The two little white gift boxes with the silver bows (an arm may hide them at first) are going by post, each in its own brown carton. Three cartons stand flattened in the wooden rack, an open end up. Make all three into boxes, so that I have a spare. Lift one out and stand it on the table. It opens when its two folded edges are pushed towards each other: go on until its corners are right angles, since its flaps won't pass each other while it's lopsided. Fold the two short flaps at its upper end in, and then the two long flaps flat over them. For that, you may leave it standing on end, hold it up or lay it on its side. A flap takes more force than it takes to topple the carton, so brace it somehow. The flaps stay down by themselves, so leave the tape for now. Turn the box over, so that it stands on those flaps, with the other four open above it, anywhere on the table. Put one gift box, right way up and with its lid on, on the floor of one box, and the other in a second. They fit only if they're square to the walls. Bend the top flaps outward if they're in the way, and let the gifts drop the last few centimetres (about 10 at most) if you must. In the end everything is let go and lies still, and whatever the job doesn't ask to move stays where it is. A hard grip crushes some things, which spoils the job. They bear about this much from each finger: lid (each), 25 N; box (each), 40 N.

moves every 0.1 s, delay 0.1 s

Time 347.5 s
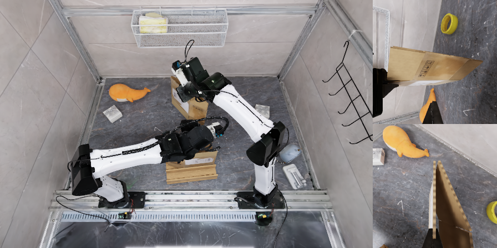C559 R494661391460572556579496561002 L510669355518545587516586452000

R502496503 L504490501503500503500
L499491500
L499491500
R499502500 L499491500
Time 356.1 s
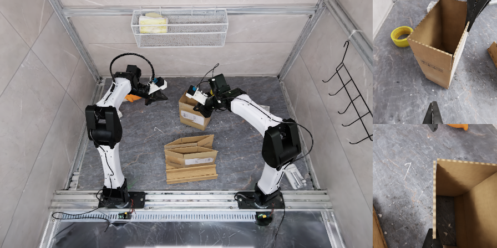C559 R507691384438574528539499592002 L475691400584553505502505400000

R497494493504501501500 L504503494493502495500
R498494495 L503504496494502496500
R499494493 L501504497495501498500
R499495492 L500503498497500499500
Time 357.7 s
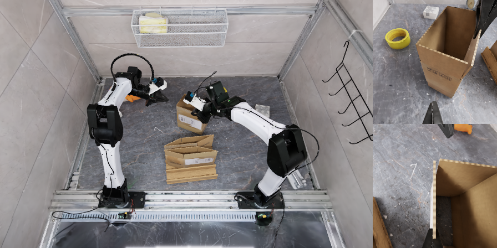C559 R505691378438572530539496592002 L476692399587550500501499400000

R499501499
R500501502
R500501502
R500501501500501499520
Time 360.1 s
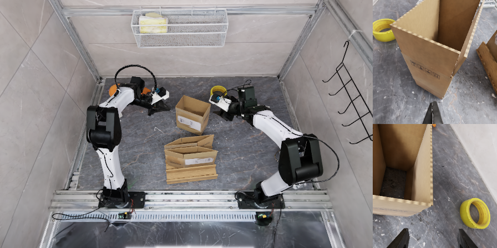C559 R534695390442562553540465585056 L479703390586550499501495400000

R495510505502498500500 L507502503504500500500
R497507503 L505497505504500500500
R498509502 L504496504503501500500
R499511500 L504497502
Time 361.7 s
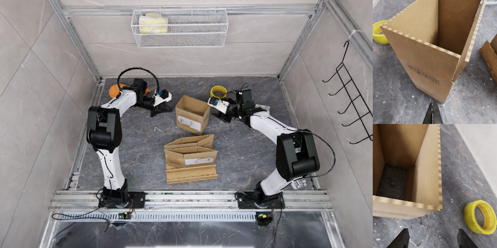C559 R533699390441562552537464586056 L480703391586550501501499400000

R500497502
R497496504 L504500498
R495496505 L508499497
R493497506 L512498495
R492500505 L514498492
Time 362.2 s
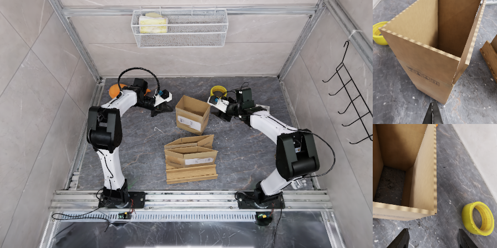C559 R532697392440561552537463585056 L482703391586550500500500400000

R493502503 L511498492
R495502503 L508500493
R496502503 L505503495497498500500
R497501504 L504504494497498500500
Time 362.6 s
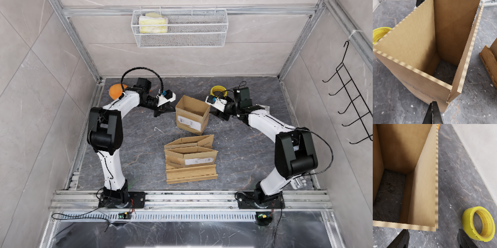C559 R530697392439561551536463586056 L486701390587550501500501400000

R498502503 L503505494497498500500
R499502503 L502503495
R499503502 L502502495
R499502502 L502502495
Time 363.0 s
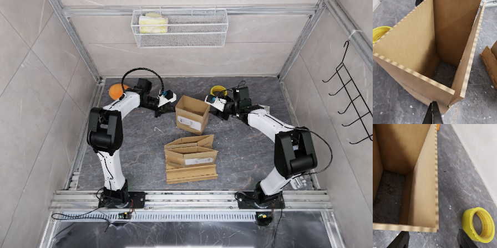C559 R530697393439561552536463586056 L486702390587550501501501400000

R499502502 L502503495
R500502502 L502503494
L501502495
L501501497
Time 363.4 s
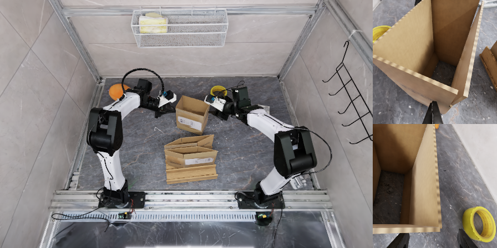C559 R530697393441561552537464585056 L486702388587550501502500400000

hold
hold
hold
R499499500 L501501500
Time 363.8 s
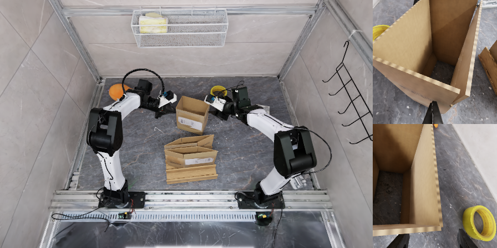C559 R530697393441562552538464585056 L486702388587550501502499400000

R498499500
R497499500 L502500500
R497499499 L503500501
R497499499 L502500501
R498499499 L502501500
R498499499 L501500501
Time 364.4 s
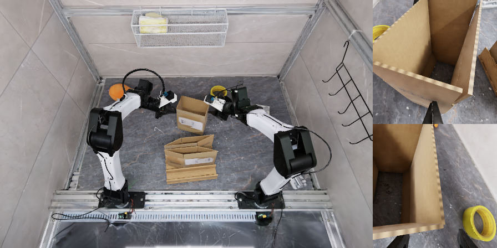C559 R529697393441562552538463585056 L487702388587550501502499400000

R498499499
R498499499
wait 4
R505494497 L495494504
R511488495500498500500 L489488507500499500500
R508476493500494500500 L493477513500495500500
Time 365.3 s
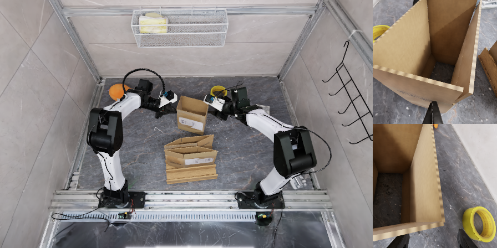C559 R529697393441562552537464585056 L487701389587550501502499400000

R503464490501489500500 L498470516500491500500
R496462495502490500500 L503474513499491500500
R491470495502491500500 L508475511500491500500
R489488495499494499500 L513482507502494500500
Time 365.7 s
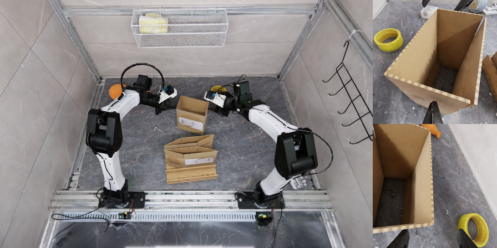C559 R528688393436560549532462587056 L488695392586550506508497400000

R487498496498496499500 L517489503502496500500
R484504498498497499500 L517496501502497500500
R484510502 L515502500501497500500
R488514504 L512509499
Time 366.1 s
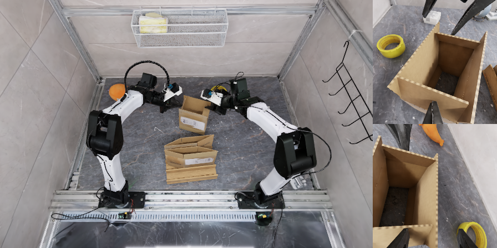C559 R522687392434560546527463589056 L494693391586550507510498400000

R490515507 L510512500
R494515507 L507514501
R497517507 L504515502502498500500
R501514505 L501511504502498501500
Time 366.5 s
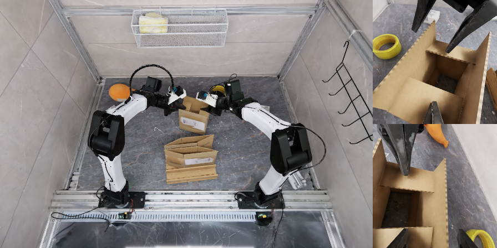C559 R518690393433559545527463589056 L498697389586550508510498401000

R504513503499502498500 L499508504
R505511501498502498500 L497506504
R505511500498502498500 L497506503
R505511500498502498500 L497506503
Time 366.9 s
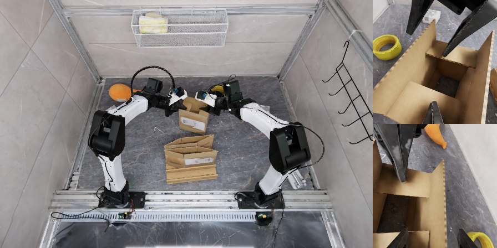C559 R517691394433559546527462588056 L498697390586550508510499401000

R505512500498502498500 L496506503
R505510500498502498500 L496506503
R504508500498501498500 L497506502
R503505500 L497506501
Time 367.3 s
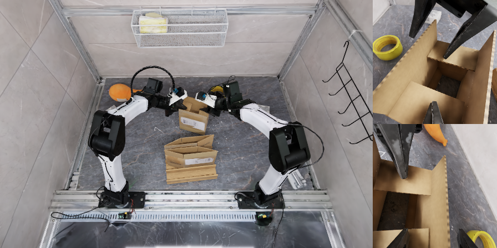C559 R518693394434560546528462588056 L498697390586549509511500401000

R503503500 L497506500
R502502499 L497506500
R502502499 L498506499
R501502499 L498506499
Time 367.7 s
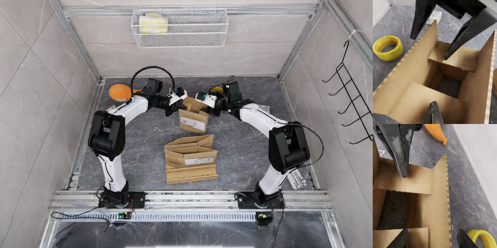C559 R518693394435560546528463589056 L498697390587549510511501401000

R501502499 L498506499
R501502498 L498505499
R501502498 L498505499
R501502498 L499505499
R501502499 L499505499
R501501499 L499505498
R500501499 L499505499
R500501499 L499504499
R500501499 L499504499
L499504499
L499504499
L499504499
L499504499
L499503499
L499503499
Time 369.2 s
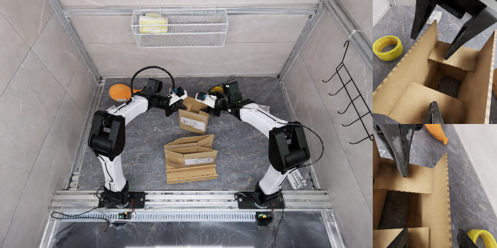C559 R518693394435561546528463589056 L498697390587549510511501401000

L499503499
L499503499
L499503499
R505501497500501500460 L499503499
R509500495500501500460 L499503499
R507497497501500501469 L499503499
R505492500503500502489 L499504499
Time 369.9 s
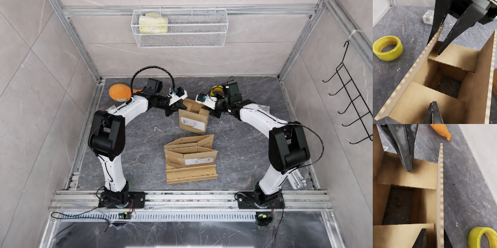C559 R519695393436563544527465590011 L498697390587549509511500401000

R504492500 L499503499
R501492498 L499503500
R501493497 L495494501
R501493497 L492485502
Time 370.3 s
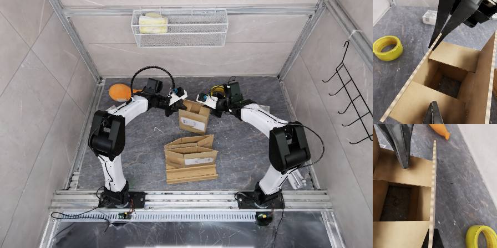C559 R520695393436562545527464589003 L498697390587549509510500401000

R500493497501500502534 L478470498
R500492499501500502534 L465456496
R498482499502500502519 L457445493504500498500
R497476497 L458435490508502496500
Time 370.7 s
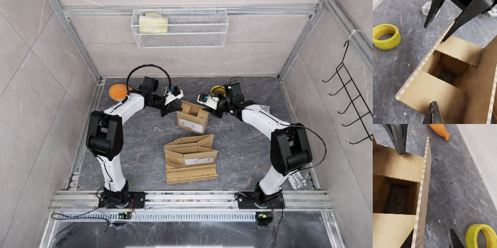C559 R521694392436562545528464589035 L488697388582556507516490402000

R495461495500500501500 L473431490512504493500
R492446495 L486431492514506491500
R487449497496501499500 L499440495515507490500
R482462495489502496500 L507448499515507490500
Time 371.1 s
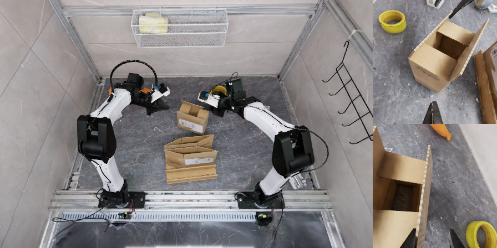C559 R521687390437565543527467590035 L477691386580559508518488402000

R479480493482503493500 L511452501515506489500
R481500492476504490500 L511451504516506489500
R484513490472505488500 L511451506516505488500
R486514489471505487500 L511450506516505488500
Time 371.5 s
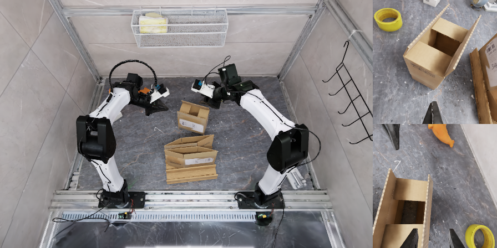C559 R514678389441575531527481595035 L476690385580559506516487402000

R486509488473505488500 L511455505515505489500
R486506486474504488500 L509466504511504491500
R490513486479504490540 L507482502506503493500
R494520487484503492540 L504496501501502496500
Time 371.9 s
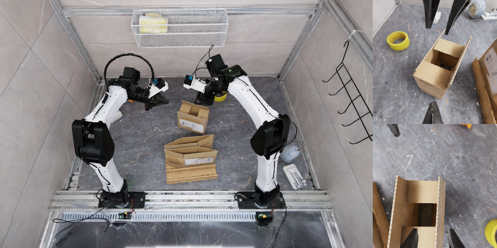C559 R508678389449585515528500596054 L478678386585552511512500401000

R499520488489502494540 L502502500
R498512496495502497521 L501504500
R495507501498501498511 L500505500
R494506503 L500505501
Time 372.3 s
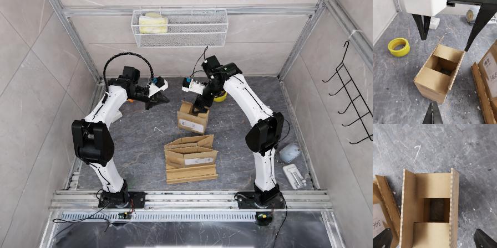C559 R510681385454588507530508595094 L479677386586549510511500401000

R494505503 L499506501
R493504505 L500505501
R493502505 L500505501
R495500504 L500505501
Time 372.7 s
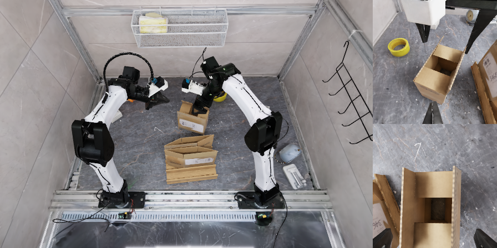C559 R509683385455589506531509595094 L479677386586550510511500401000

R497498504 L500504501
R498498503 L499503500
R499498503
hold
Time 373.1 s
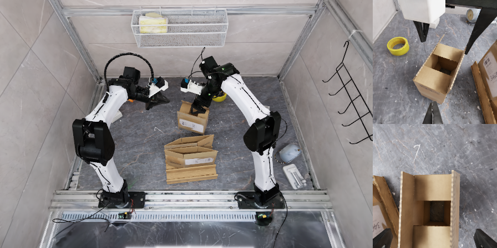C559 R508683386455589507531508595094 L479678386586550509511499401000

hold
hold
R496501495500501498500 L499499501498497499500
R493501490500503496500 L498497502497495497500
R494501490499503497500 L497494504495491494500
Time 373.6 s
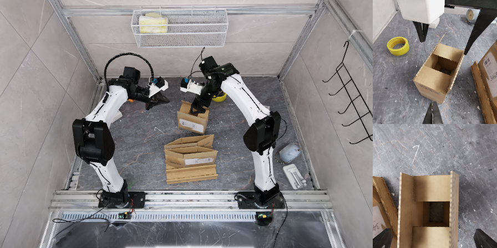C559 R507683385456589508532507595094 L479678387586550510512498401000

R497500493499502498500 L496490504493488492500
R503500497 L494481505492485488500
R505499498 L493470506492483484500
R505508498 L492465505492482481500
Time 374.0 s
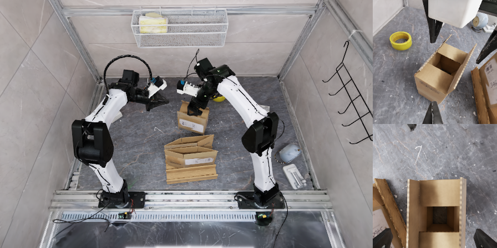C559 R505683384457590508532507594094 L478680388587547515523487404000

R505517498 L493463504491482480500
R504521498 L492463501489484478500
R502513500503501501500 L492461499489485477500
R501497502505501503500 L491461495488487476500
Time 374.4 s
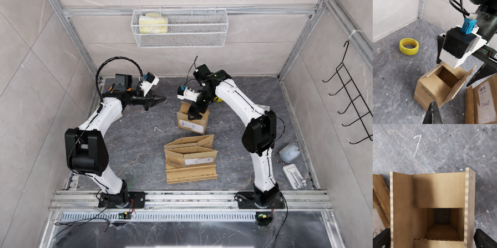C559 R506694383460592503533511594094 L474674388590533527538467414000

R501488502506500503500 L491460492488489476500
R504483508505500503500 L490459487488491475500
R506484512504500502500 L490459483488493475500
R506486510503500502500 L489460476488495475500
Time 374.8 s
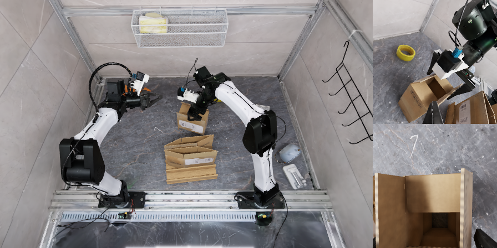C559 R505693384459591506533509594094 L471668385592518534538443427000

R506493507 L490460472488497476500
R506505501499499500484 L490462465488499476500
R504508498499498499484 L491463461487500477500
R504511498499499499478 L492468456487502479500
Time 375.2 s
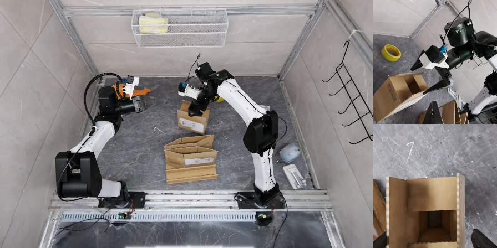C559 R506691386458590509534507594079 L468662376593503536525423441000

R503511498499499500486 L492470454487504480500
R503512498500499500480 L494475456489505483500
R503511498502499499487 L495480459490505486500
R504510498503499499482 L497483467493504490500
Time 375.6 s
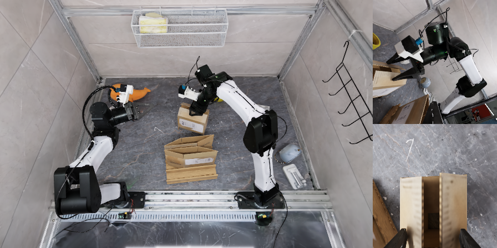C559 R506695386458590508534508594054 L466658363594493533509411455000

R504506498504499499489 L498485473496503492500
R505505497503499498486 L499487482500501495500
R505505496501499498492 L499490489501500497500
R505504495500499498492 L498491493503499498500
